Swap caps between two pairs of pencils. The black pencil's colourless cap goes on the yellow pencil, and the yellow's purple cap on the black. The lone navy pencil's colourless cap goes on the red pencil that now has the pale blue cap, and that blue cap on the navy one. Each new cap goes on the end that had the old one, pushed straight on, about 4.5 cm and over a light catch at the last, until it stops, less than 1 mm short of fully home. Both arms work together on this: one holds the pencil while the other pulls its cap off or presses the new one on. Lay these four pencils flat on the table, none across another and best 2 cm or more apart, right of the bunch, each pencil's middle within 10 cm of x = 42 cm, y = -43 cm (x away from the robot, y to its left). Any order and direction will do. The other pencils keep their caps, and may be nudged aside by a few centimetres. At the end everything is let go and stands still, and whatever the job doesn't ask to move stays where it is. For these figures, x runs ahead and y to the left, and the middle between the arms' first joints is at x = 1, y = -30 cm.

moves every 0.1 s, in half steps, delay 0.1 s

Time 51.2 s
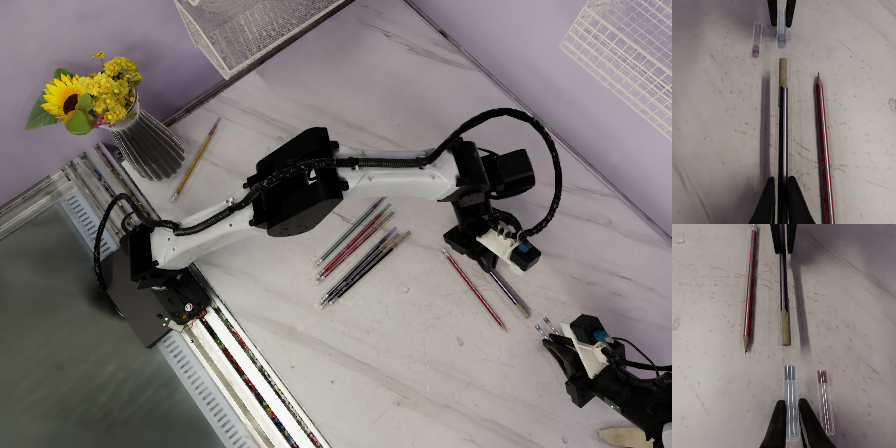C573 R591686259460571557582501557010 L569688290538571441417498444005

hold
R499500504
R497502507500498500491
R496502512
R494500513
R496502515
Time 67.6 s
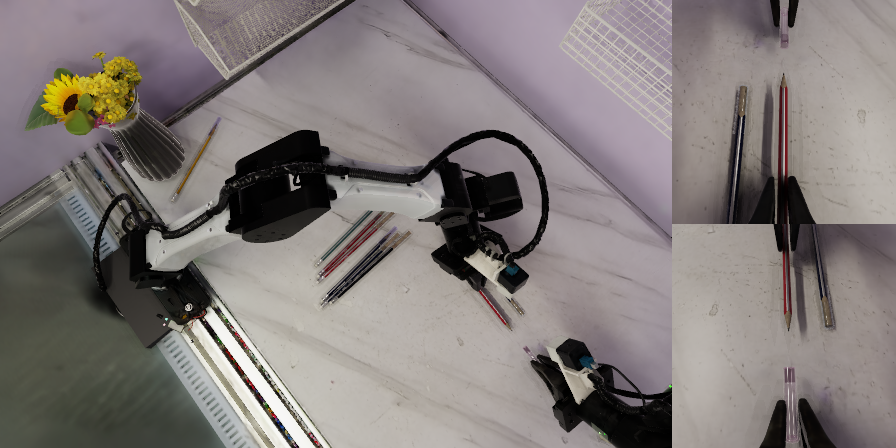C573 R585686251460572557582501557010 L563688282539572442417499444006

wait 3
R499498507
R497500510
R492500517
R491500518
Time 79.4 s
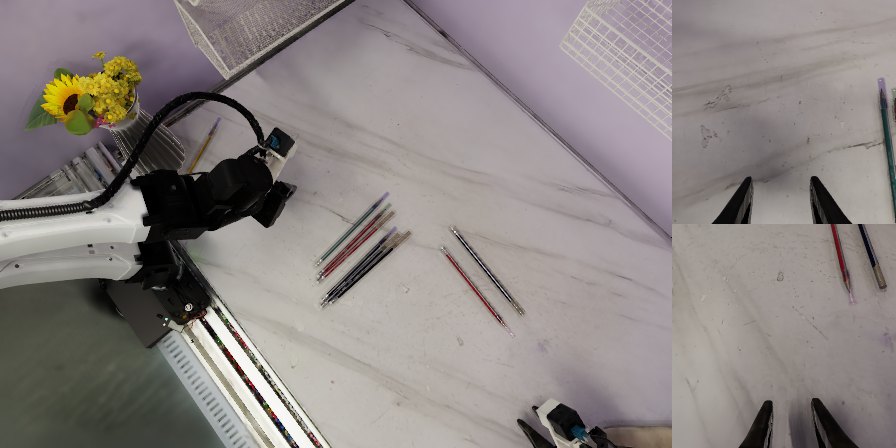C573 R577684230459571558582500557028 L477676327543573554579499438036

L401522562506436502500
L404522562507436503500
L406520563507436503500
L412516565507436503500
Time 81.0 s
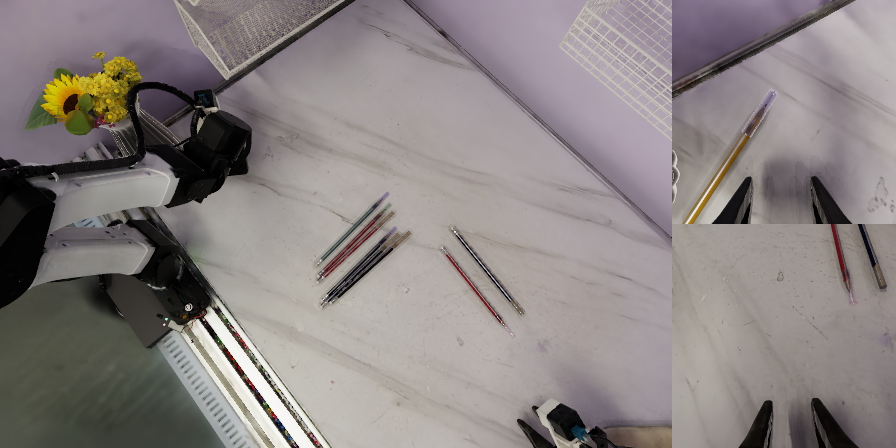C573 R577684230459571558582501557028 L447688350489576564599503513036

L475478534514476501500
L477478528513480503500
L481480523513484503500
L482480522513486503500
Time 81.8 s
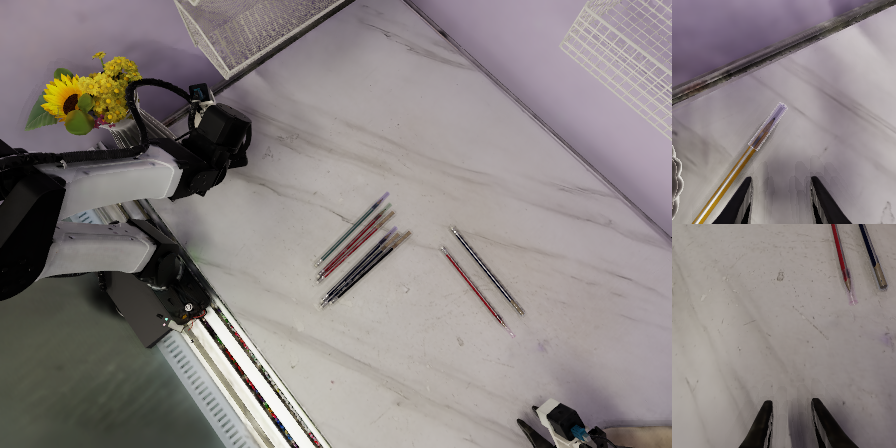C573 R577684230459571558582501557028 L445687353485575565598502519036

L490486510509492502500
L494490508507494501500
L497494503
hold
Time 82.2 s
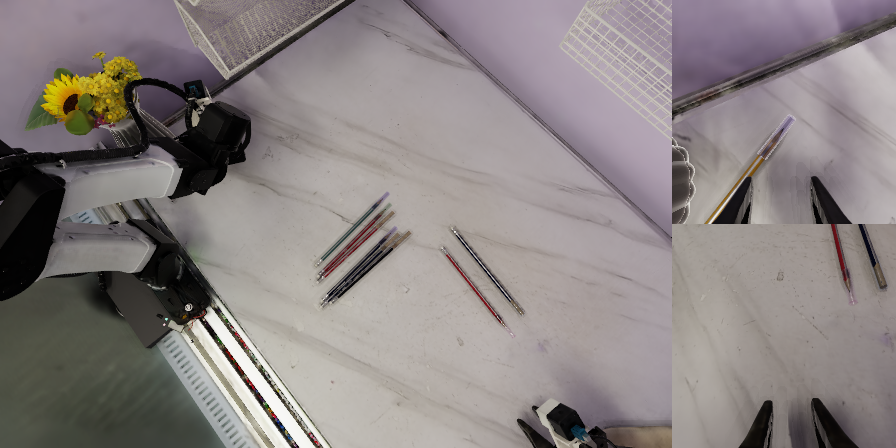C573 R577684230459571558582501557028 L443686355482572567597503524036

hold
hold
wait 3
L493506515497504500500
L485510532497506500500
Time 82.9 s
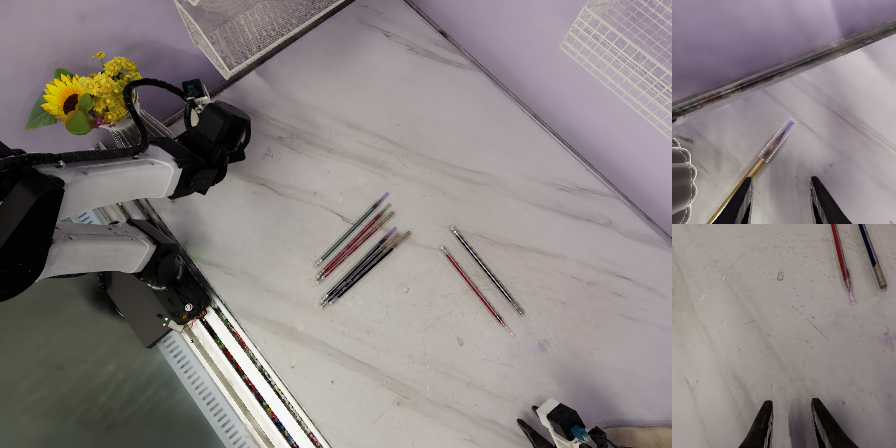C573 R577684230459571558582500557028 L443685356481571568597502525036

L487510528497508500500
L495512529497512500500
L500510528498516499500
L496512530497514500500
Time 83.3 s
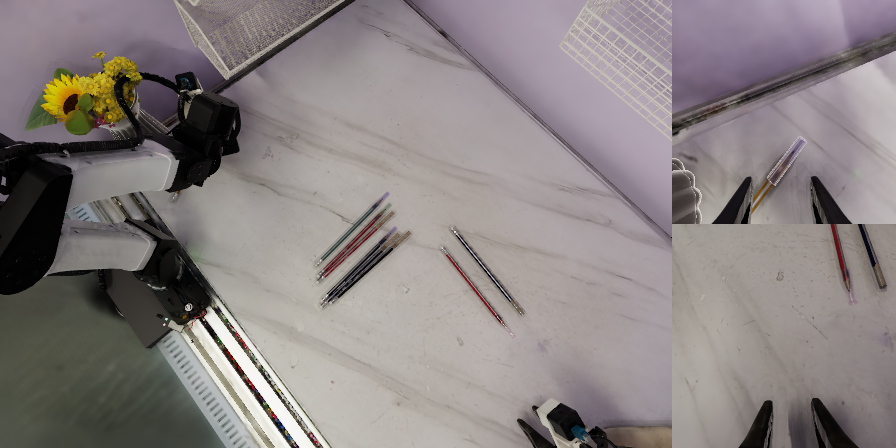C573 R577684230459571558582500557028 L439686360480571568597502526036

L501512521497514500500
L510516513497512500500
L512518507498510499500
L509524505497508500500
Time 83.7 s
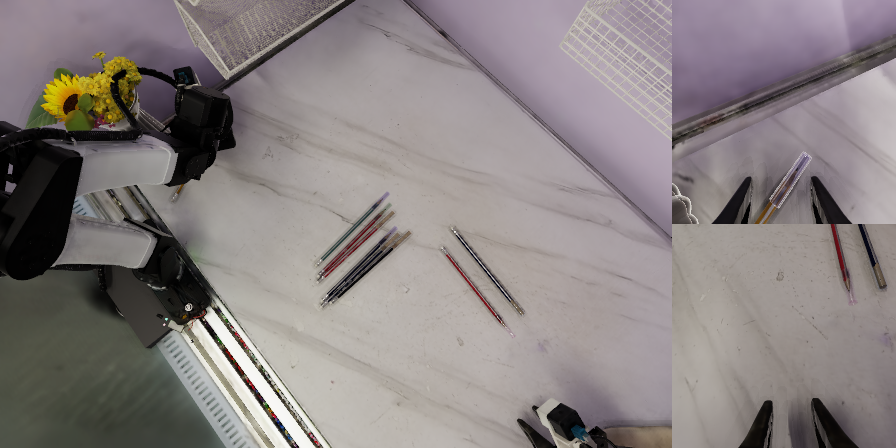C573 R577684230459571558582500557028 L438687363482571568597502523036

L507520501496508499500
L505522497496508499500
L504526495496506499500
L501532493494506501500
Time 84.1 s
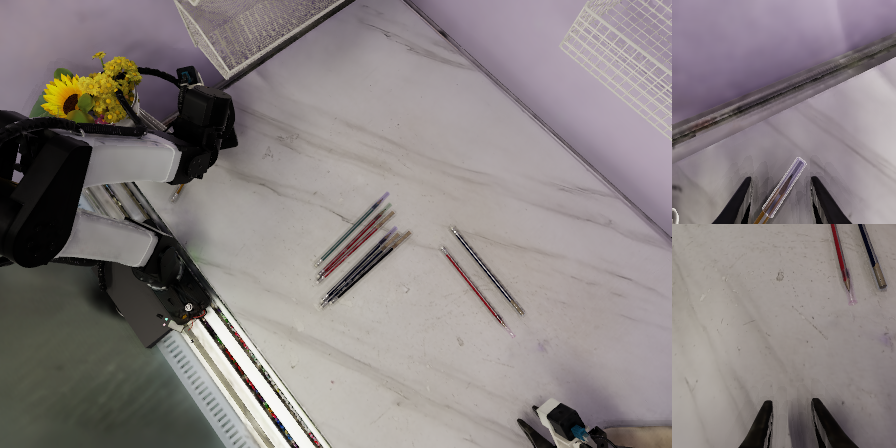C573 R577684230459571558582500557028 L439688364483570569597501522036

L500530490494506501500
L500522490494506501500
L502516491496506499500
L502516491494506501500
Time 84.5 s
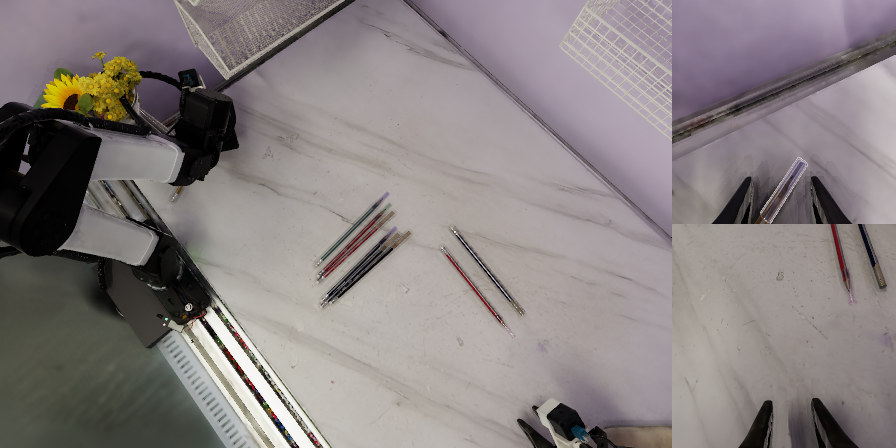C573 R577684230459571558582500557028 L439690364483570569597501522036

L500518490494506501500
L499518489493506502500
L499516489493504502500
L499510494
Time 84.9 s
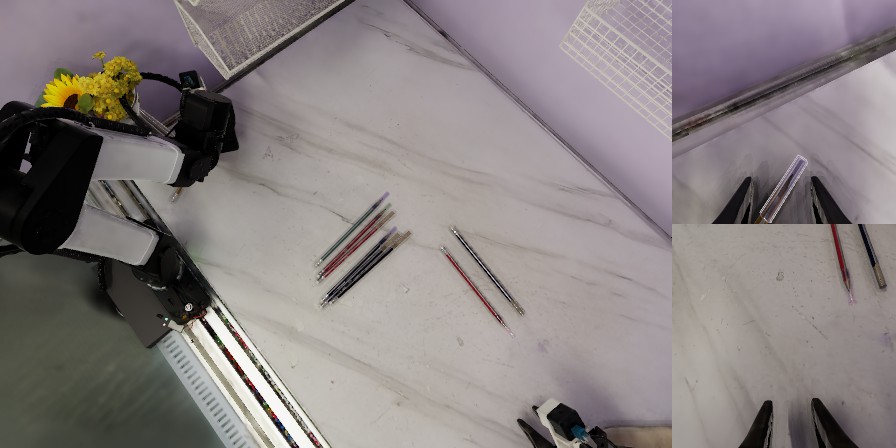C573 R577684230459571558582500557028 L439691364484571569598502521036

L500506497
L500504497
hold
hold
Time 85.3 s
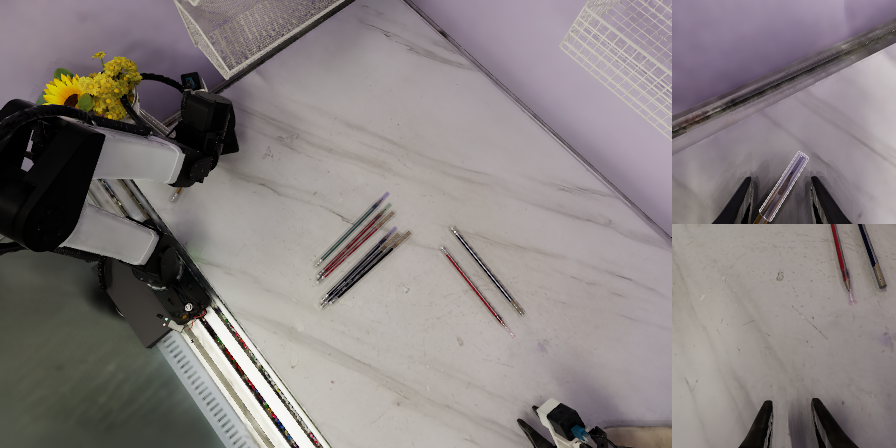C573 R577684230459571558582500557028 L439692363485572568598502520036

hold
L498502499500500500472
L498502499500500500472
L498502499500500500485
hold
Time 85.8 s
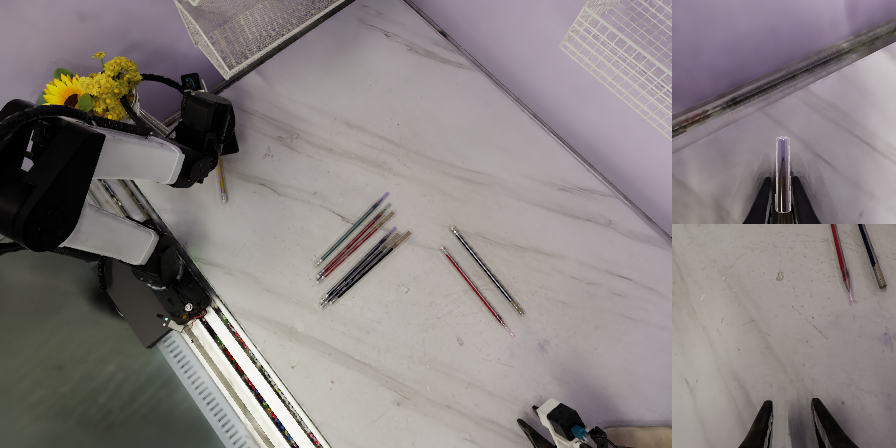C573 R577684230459571558582500557028 L439692363485572568598502520010

hold
hold
hold
hold
hold
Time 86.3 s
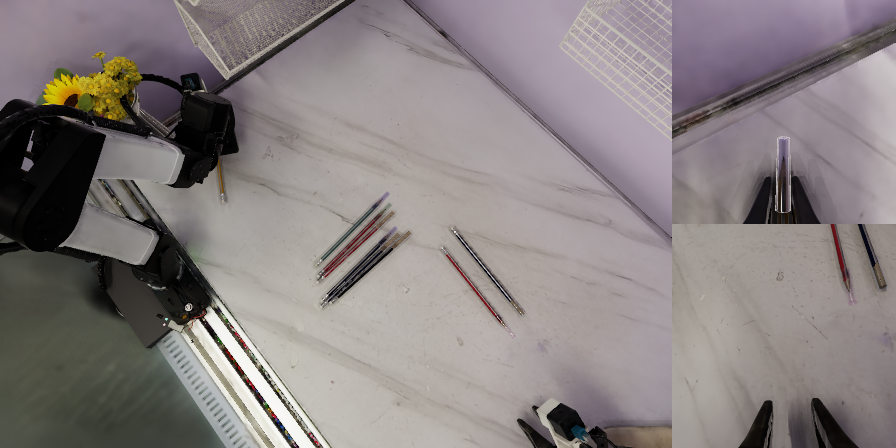C573 R577684230459571558582500557028 L439692363485572568598502520010

hold
L500500500500500500521
L500500500500500500521
L500502500500500500513
hold
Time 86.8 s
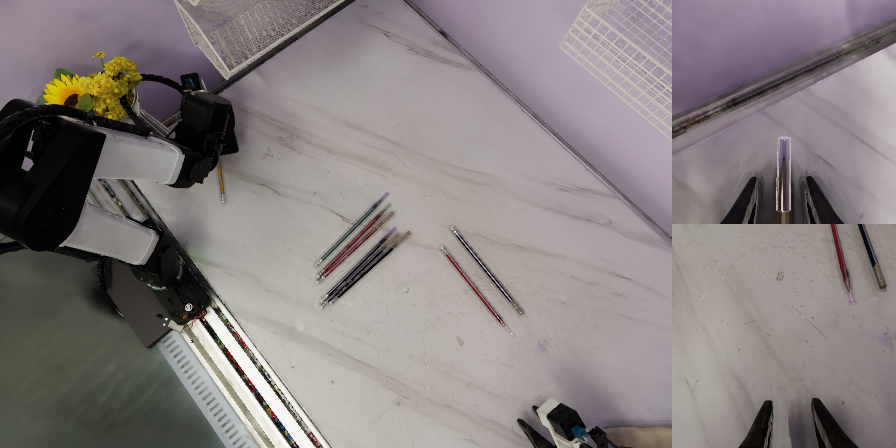C573 R577684230459571558582500557028 L439692363485572568598502520029

hold
hold
L502492488
L505484478
L509478461
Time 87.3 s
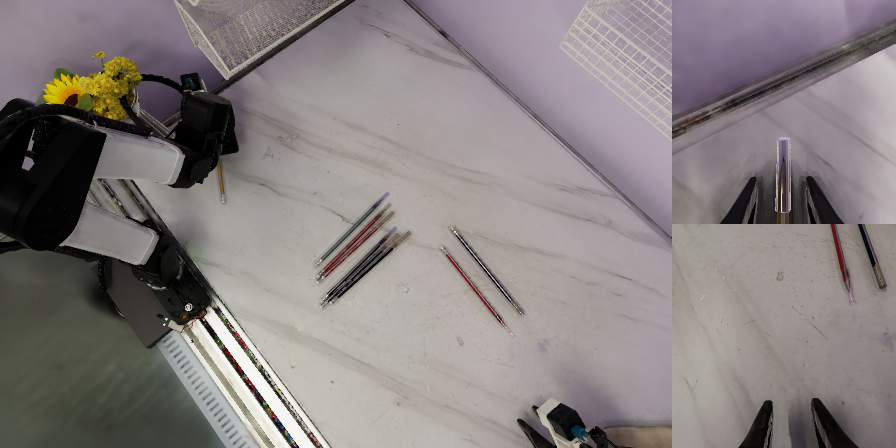C573 R577684230459571558582500557028 L439692363485572568598502520030

L511474448
L509484438
L502496437497494503500
L494504444496492505500
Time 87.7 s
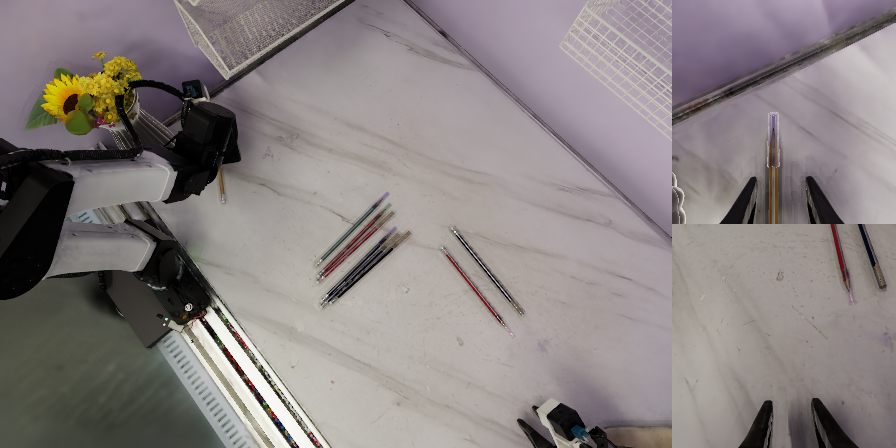C573 R577684230459571558582500557028 L443688356489571570599500516030

L491508454496490505500
L490506464499490504500
L493504471500490503500
L492502475502490501500
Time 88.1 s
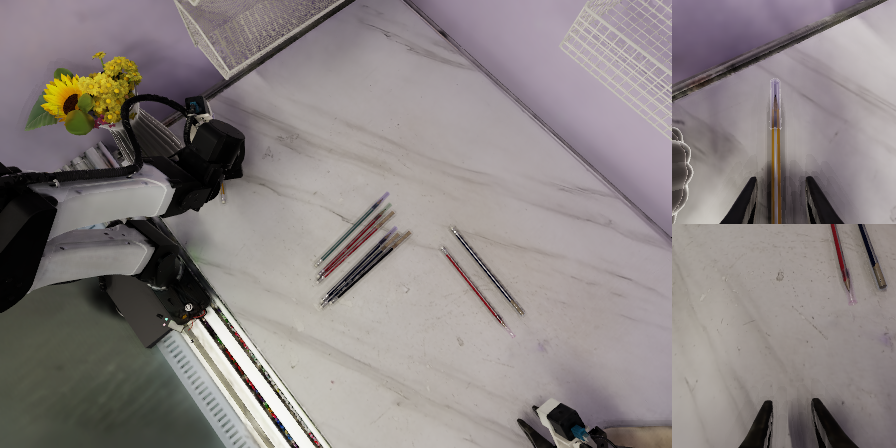C573 R577684230459571558582500557028 L443690349487573568599502516030

L491498485504492501500
L492500488504492501500
L493504489504494501500
L497502495504494501500
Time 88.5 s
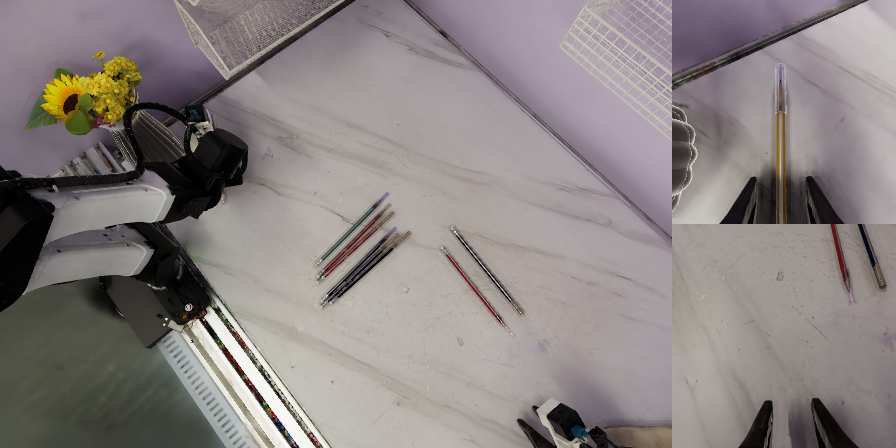C573 R577684230459571558582500557028 L443691346486573567598502517030

L497502497504494501500
L497500503506494499500
L497498503506496499500
hold
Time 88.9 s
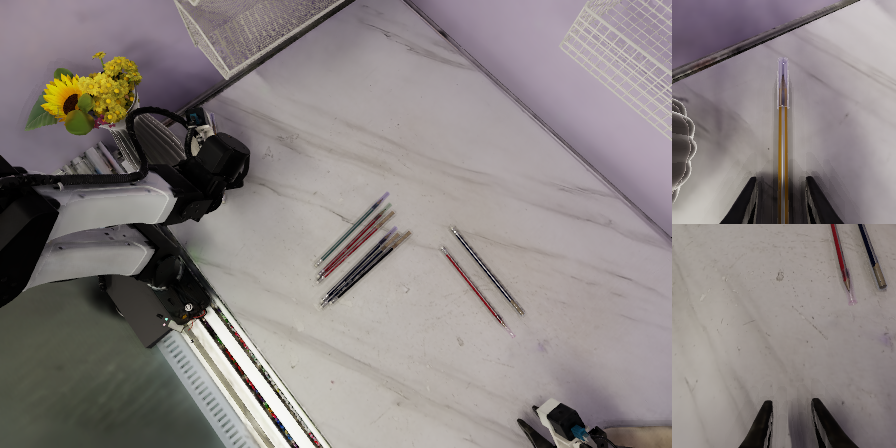C573 R577684230459571558582500557028 L443692346486573567598502518030

hold
hold
hold
hold
hold
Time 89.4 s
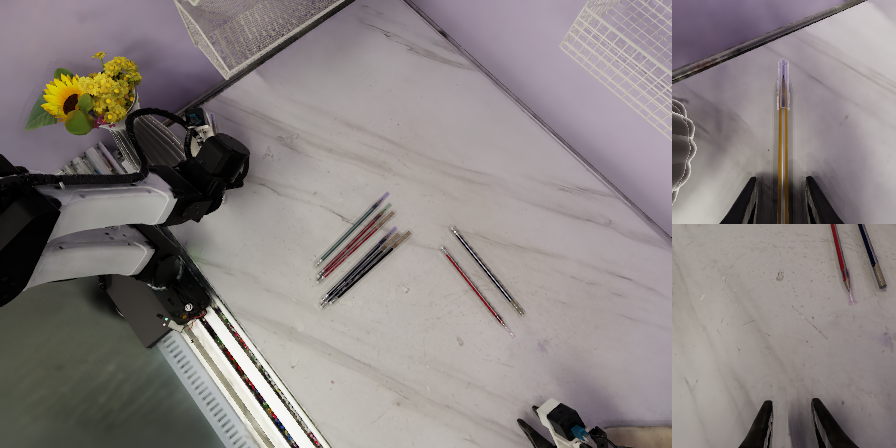C573 R577684230459571558582500557028 L443692346486572568598502519030

hold
hold
hold
L500500500499500502471
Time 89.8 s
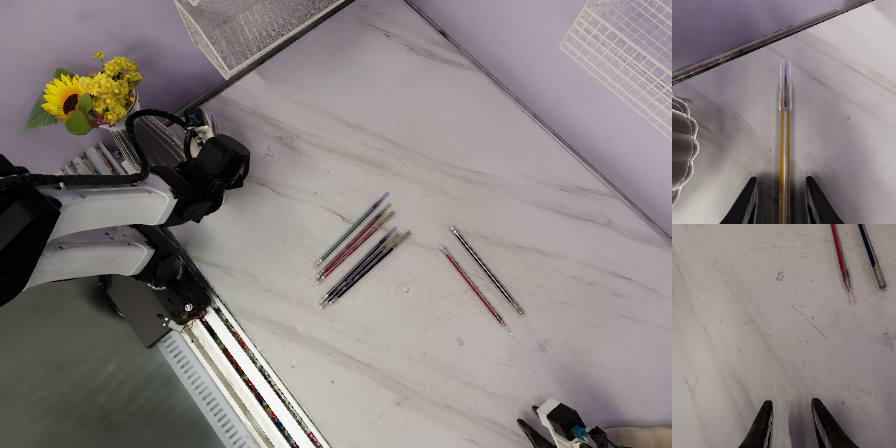C573 R577684230459571558582500557028 L442692346485571568598502520030

L500500500499500502471
L503500500500500500489
hold
hold
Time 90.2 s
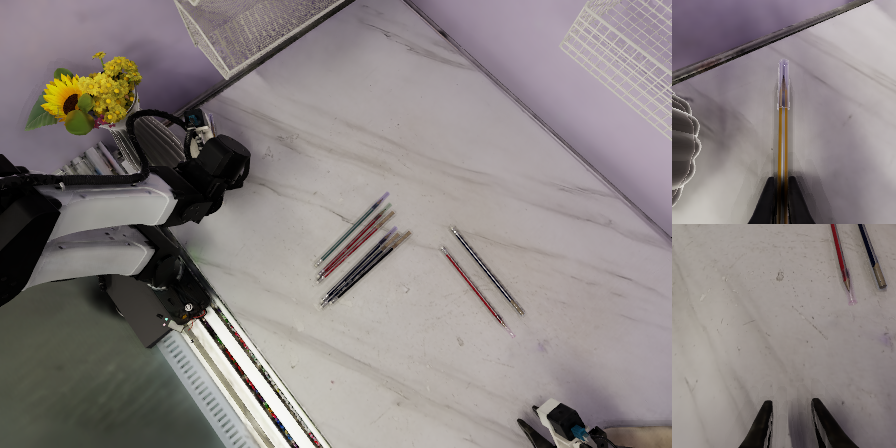C573 R577684230459571558582500557028 L442692346484571568598503520006

hold
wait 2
L502468501
L502438501
L503422503
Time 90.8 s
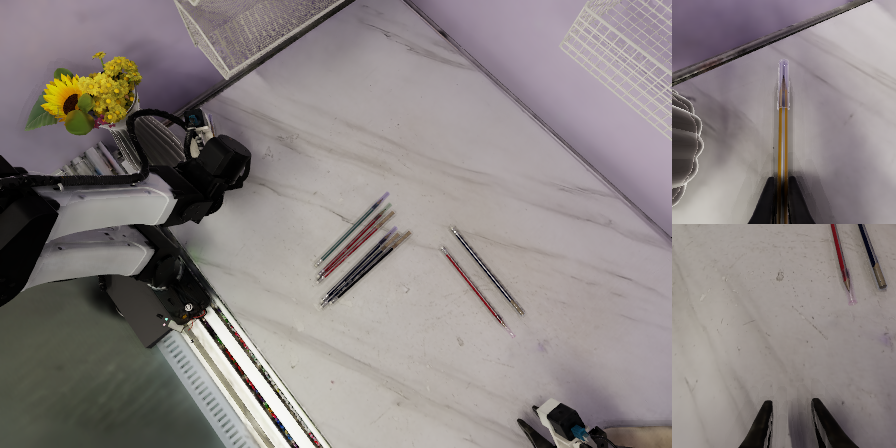C573 R577684230459571558582500557028 L442690346484571568598503520006

L501420498
L492436488492500507496
L496454479491506508496
L507462475492512507496
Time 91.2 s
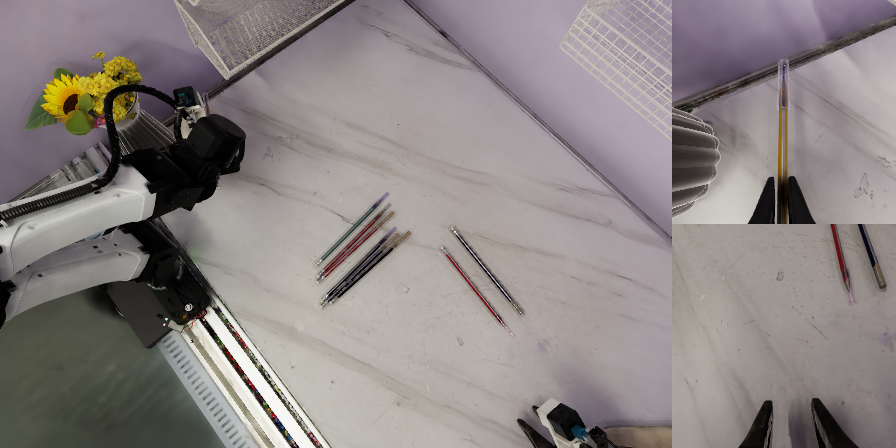C573 R577684230459571558582500557028 L444677347486570570598500520006

L522478466493522505496
L536488462495530503496
L554492456497538500496
L564494452497544500496
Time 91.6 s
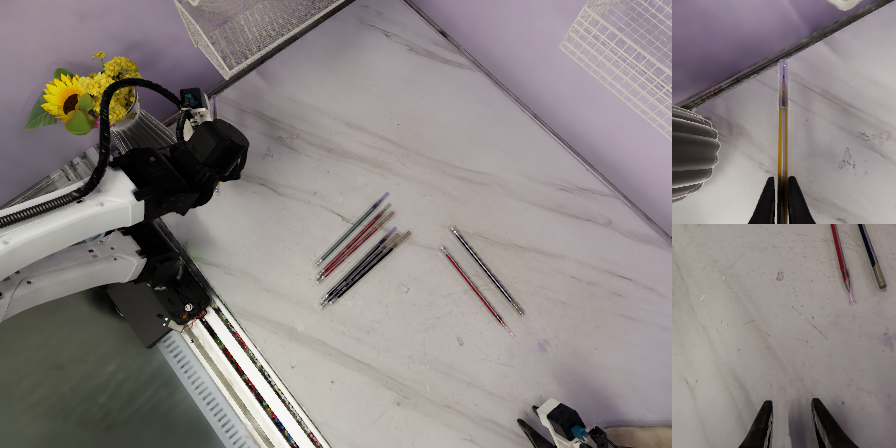C573 R577684230459571558582500557028 L448673342493571570600503508006

L571498447498548499496
L571500447498550499496
L572500445498550499496
L572504445499552502496
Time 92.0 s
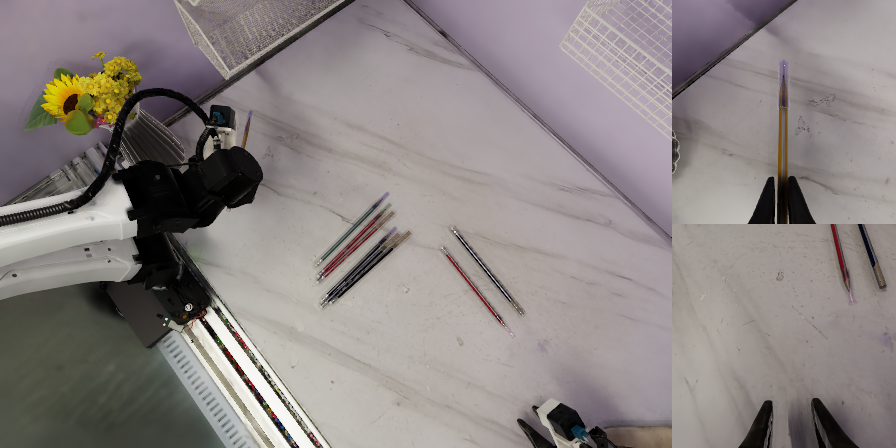C573 R577684230459571558582500557028 L460672334511571570598502482006

L572504445499554502496
L577502446498554499496
L579502446498554499496
L584502444500556497496
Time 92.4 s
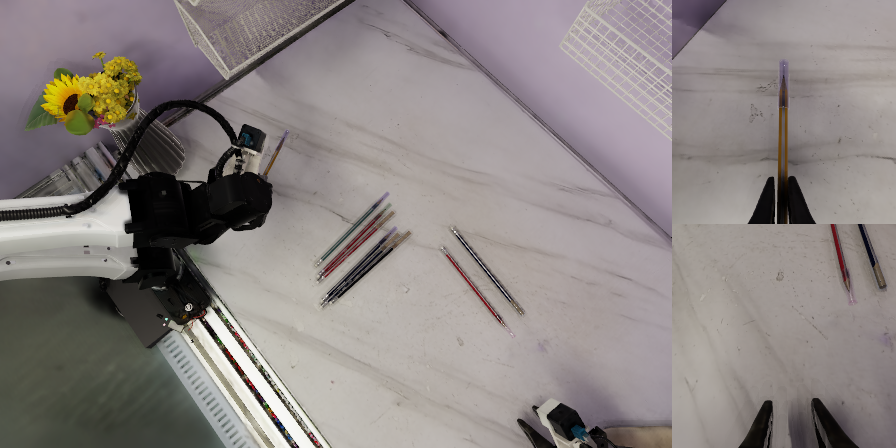C573 R577684230459571558582500557028 L470672325529571564590503456006

L586498444498556496496
L590494442498558493496
L593490441499558492496
L597484440500560490496
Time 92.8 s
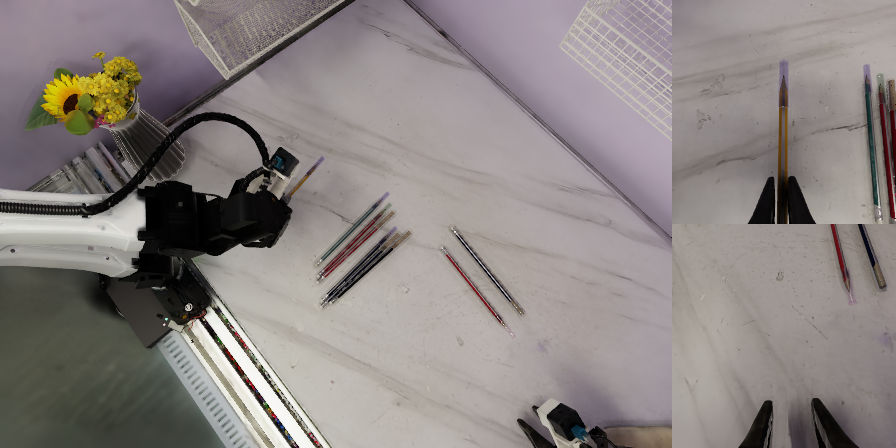C573 R577684230459571558582500557028 L480675317542573553575505434006

L601478438499562489496
L605472436498562486496
L609466434498562483496
L609468431498564483496
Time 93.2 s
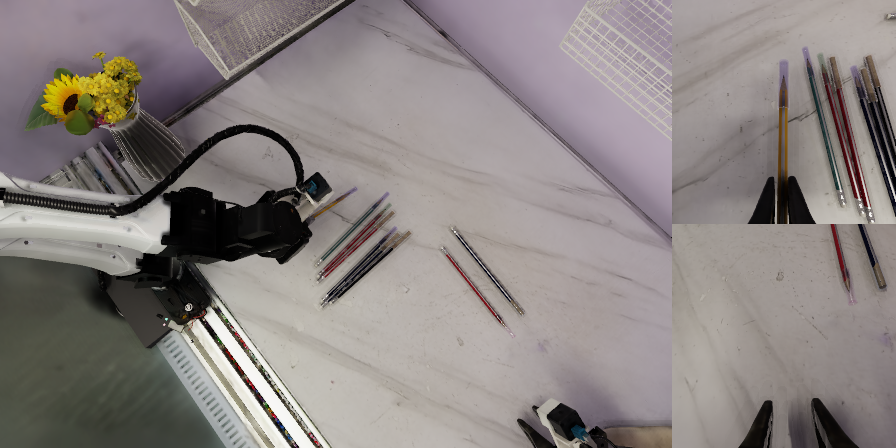C573 R577684230459571558582500557028 L491677309552576539555506416006

L606468432498564483496
L606468432498564483496
L606466429498566483496
L606464426497566482496
